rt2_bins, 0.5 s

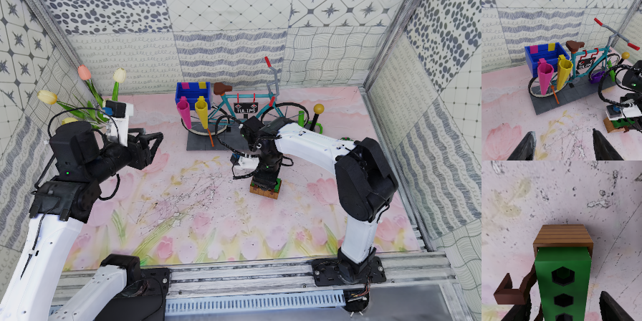R 277 -95 77, -1 0 -100, 94 -35 -1, 58. L 288 206 319, 79 -47 -39, -45 -88 16, 49. Camera -117 2 858, 51 -2 -86, -5 -100 -1

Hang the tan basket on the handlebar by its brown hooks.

0 128 128 130 128 127 128 86 128 128 128 128 128 128 110
